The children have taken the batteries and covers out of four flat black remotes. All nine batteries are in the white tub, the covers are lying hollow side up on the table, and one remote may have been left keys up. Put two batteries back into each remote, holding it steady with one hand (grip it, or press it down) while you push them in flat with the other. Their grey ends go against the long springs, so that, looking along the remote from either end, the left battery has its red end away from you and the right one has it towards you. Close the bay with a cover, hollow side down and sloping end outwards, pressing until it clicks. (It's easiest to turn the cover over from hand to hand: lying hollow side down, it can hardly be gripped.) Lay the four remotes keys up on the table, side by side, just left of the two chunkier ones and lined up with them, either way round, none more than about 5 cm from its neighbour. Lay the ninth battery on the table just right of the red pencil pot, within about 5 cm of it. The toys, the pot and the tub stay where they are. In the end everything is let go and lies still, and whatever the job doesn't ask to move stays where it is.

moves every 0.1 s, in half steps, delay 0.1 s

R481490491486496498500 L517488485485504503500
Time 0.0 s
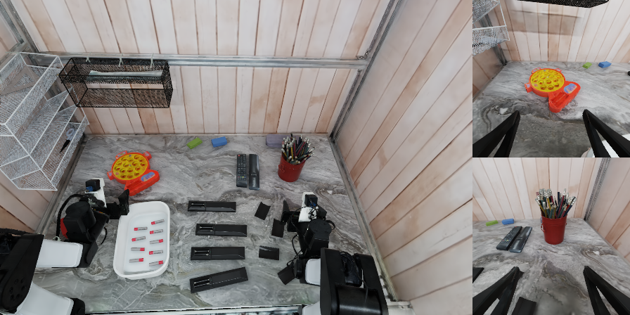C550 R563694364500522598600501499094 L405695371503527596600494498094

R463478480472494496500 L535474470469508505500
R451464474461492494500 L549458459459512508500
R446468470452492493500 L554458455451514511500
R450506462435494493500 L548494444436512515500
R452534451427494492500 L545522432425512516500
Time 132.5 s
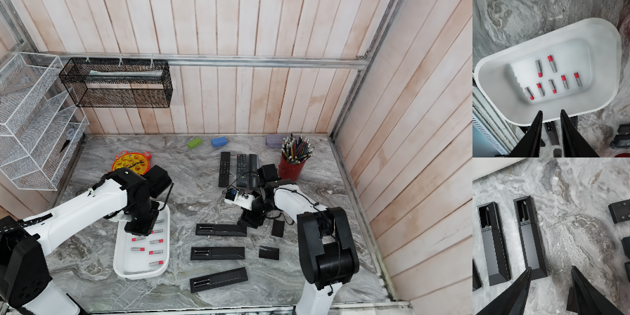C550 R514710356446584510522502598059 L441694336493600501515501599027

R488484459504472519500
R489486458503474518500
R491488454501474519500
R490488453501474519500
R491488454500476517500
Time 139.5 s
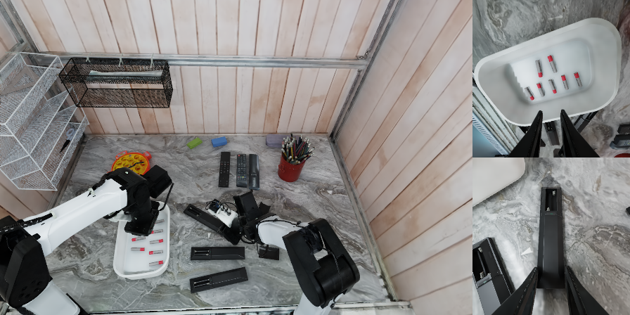C550 R498718350446578532551500586040 L441694336493600501515501599027

R499498506504504502490
R499496506504504502490
R499496506504504502490
R499496506504504502490
R499496506504504502490
R499496506
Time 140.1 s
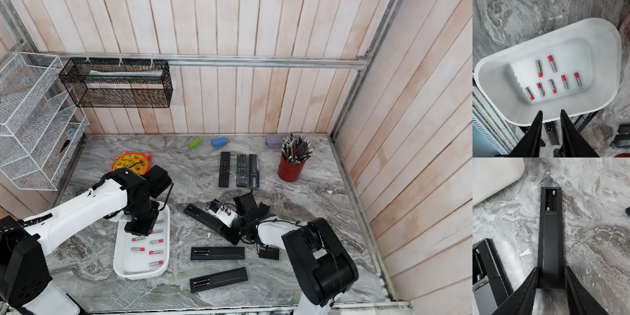C550 R498718350445577533551500586040 L441694336493600501515501599027

R499494506
R499494506
R498494504
R498494504
R498494501
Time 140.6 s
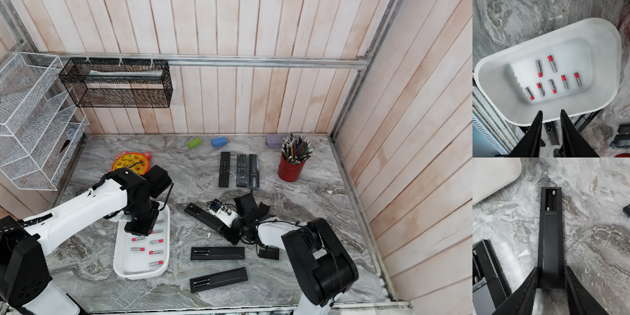C550 R498718351446577534553499585040 L441694336493600501515501599027

R498494501
R498494501
R498494501
R498494501
R498496501
R498496501
R498496501
R498496501
R498496501
R498496501
R498496501
R498496501
R498496501 L500530503500508500500
R498496501 L501560504500516497500
R498496501 L500580507500522497500
R498496501 L506566515502520496500
L514554522506514495500
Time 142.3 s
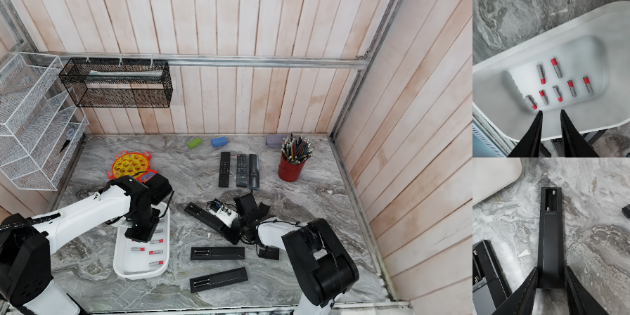C550 R498718351446577534553499585040 L440705334491600497523504597027

L514544522508508494500
L509544516506504495500
L507538512505504496500
L508532514505502496500
L507522512505502496500
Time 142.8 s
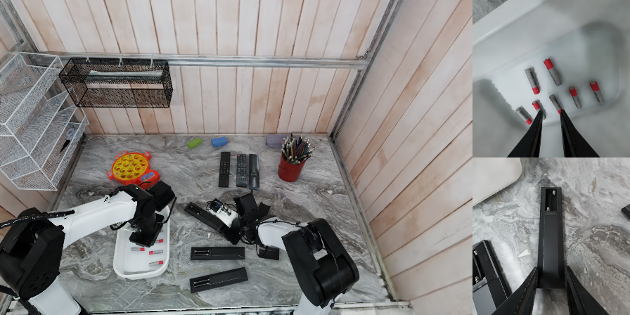C550 R498718351446577534553499585040 L441712335492600499526503597027

L506518511
L504518509
L503520508
L502522506
L502520506
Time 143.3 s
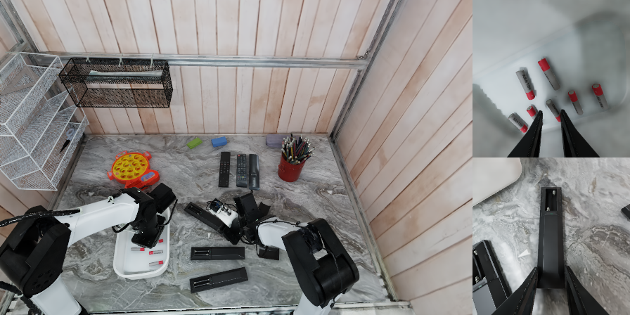C550 R498718351446577534553499585040 L442716336493600500526501597027

L502514506
L503508508
L502504506
L501504504
L501504504
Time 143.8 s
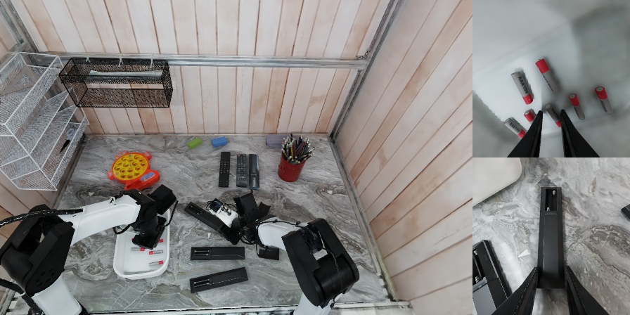C550 R498718351446577534553499585040 L442717336493600501526501597027

L501504504
L500504503
hold
hold
hold
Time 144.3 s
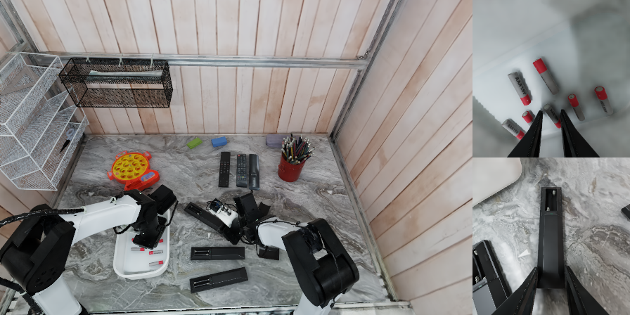C550 R498718351446577534553499585040 L442718336494600501527500596027

hold
L498500501500500500473
L498500501500500500473
L498500501500500500489
L500500500500500500491
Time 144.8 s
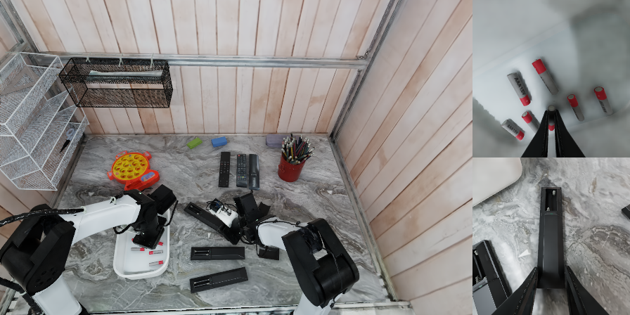C550 R498718351446577534553499585040 L442718337494600501527500596009

L500500500500500500491
L500498500500500500491
L500478500
L500456500
L500442500
L502430503
L502412503504502499491
L499396498506506501491
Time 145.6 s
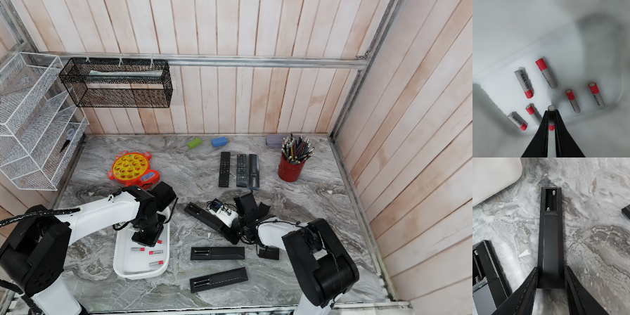C550 R498718351446577534553499585040 L442713337493600500527502596009

L498390497505508504491
L499386496508510507491
L500388497506512511491
L500394497507512512491
L520428510507514512491
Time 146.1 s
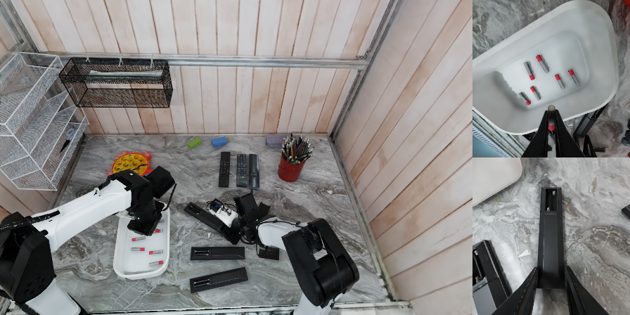C550 R498718351446577534553499585040 L444696339493600504530498595009

L537466523505514516491
L548496532505512516491
L554508547505512516491
L552502556508512514491
L551492562511510512491
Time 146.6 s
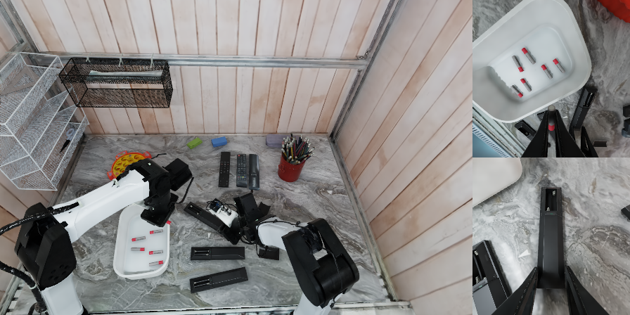C550 R498718351446577534553499585040 L453693346488599506538499593009

L550492565511512512491
L549494560508512514491
L548494559508514514491
L546506556506514515491
L542514551507514517491
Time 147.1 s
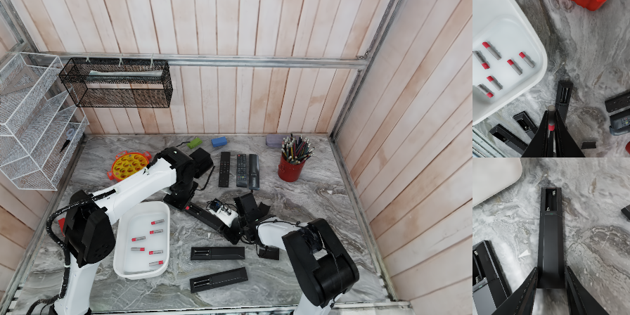C550 R498718351446577534553499585040 L466695362485598512543496590009

L539518546506514518491
L523532528505514516491
L508536511503512515491
L500534500505510514491
L506532508509508508491
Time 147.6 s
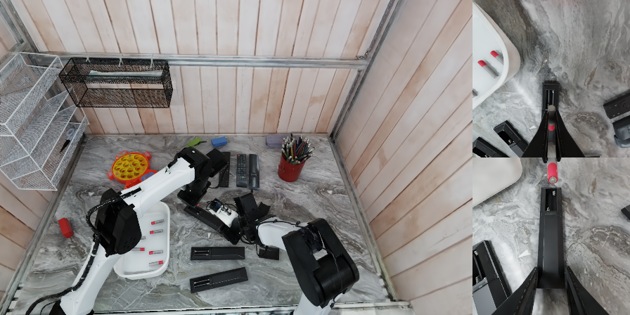C550 R498718351446577534553499585040 L471703367479597513549499587009

L510528510510508507491
L513522511509508506491
L510518510509506506491
L509518508508506504491
L505518504506504505491
